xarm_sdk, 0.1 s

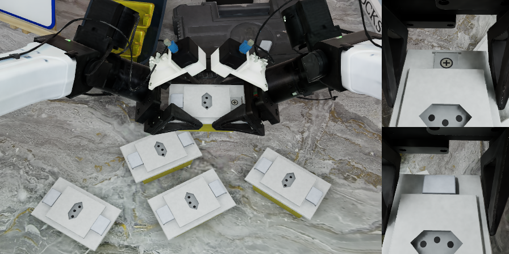R 320 -51 140, 1 85 -53, 100 -1 -1, 77. L 321 -9 141, -1 -86 -51, -100 1 0, 77. Camera -110 3 746, 54 -1 -84, -1 -100 1
right.set_servo_cartesian([320.0, -51.2, 140.4, -178.8, -57.9, 88.2])
right.set_gripper_position(730)
left.set_servo_cartesian([320.6, -8.8, 141.0, 179.4, -59.4, -90.3])
left.set_gripper_position(731)

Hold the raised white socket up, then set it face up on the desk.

right.set_servo_cartesian([319.0, -51.2, 142.6, -178.3, -58.3, 87.8])
right.set_gripper_position(346)
left.set_servo_cartesian([320.5, -8.8, 141.0, 179.7, -59.4, -90.6])
left.set_gripper_position(850)
